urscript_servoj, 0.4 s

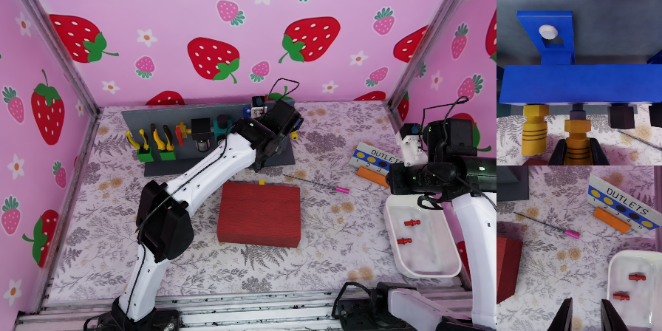R joints -6 65 78 -74 -3 -6, 254 -327 263, 50 0 -87, 0 -100 0, 27. L joints -46 126 123 -57 -29 -40, 435 -18 193, 65 4 -76, 5 -100 -1, 18. Camera -90 42 874, 55 -4 -84, -5 -100 1
servoj([-0.1079, 1.1361, 1.3557, -1.2995, -0.0466, -0.1110]) # right
rq_move(181) # right
servoj([-0.7948, 2.1936, 2.1477, -0.9868, -0.5092, -0.6930]) # left
rq_move(206) # left

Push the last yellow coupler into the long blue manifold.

servoj([-0.7738, 2.2398, 2.2230, -1.0062, -0.4984, -0.6699]) # left
rq_move(255) # left
